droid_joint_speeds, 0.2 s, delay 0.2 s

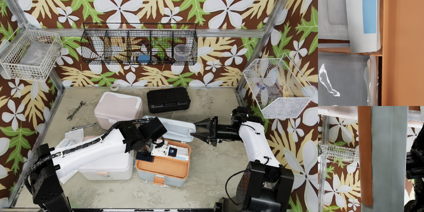R joints -14 84 64 -69 -79 83, 282 -197 243, 22 95 -21, -97 19 -15, 40. L joints -58 103 89 -57 -4 46, 232 -31 148, 23 -22 -95, -94 21 -27, 1. Camera -106 -59 876, 63 0 -78, 0 -100 0

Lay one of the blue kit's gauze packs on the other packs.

[0.00, 0.00, 0.00, 0.00, 0.00, 0.00, 0.59, 0.00, 0.00, 0.09, -0.15, 0.01, 0.00, 1.00]
